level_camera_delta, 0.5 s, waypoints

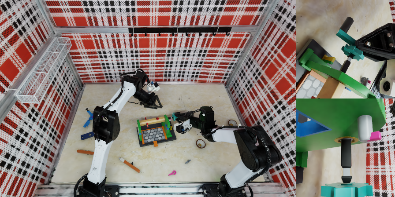R 170 773 494, -76 37 53, -10 -87 48, 19. L 55 707 522, 74 65 -15, 56 -73 -40, 38. Camera 886, 0 77 64, 100 0 0

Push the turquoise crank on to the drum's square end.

R493500498500500500481 L500500500500500500501
